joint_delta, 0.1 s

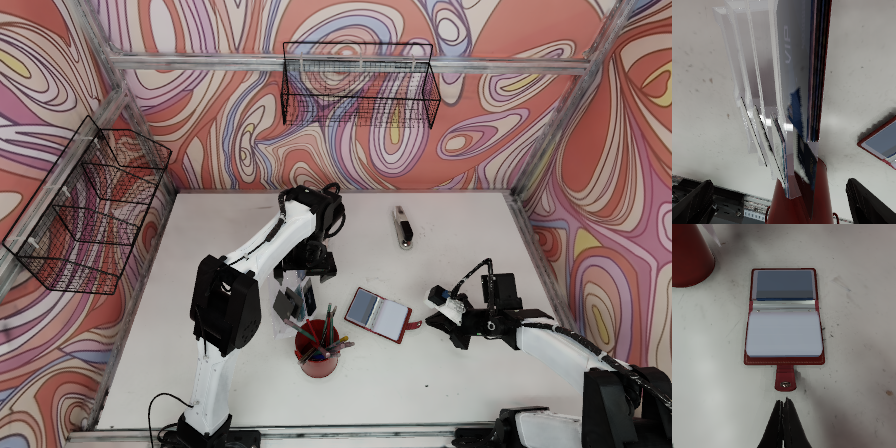R joints 4 74 29 -18 -40 -51, 250 -180 76, 32 66 -68, 90 -43 0, 0. L joints -31 121 113 -90 -6 -40, 330 127 138, -8 16 -98, 15 -97 -17, 93. Camera -115 59 891, 63 -2 -77, -1 -100 1

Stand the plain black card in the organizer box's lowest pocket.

L538375354630535630501
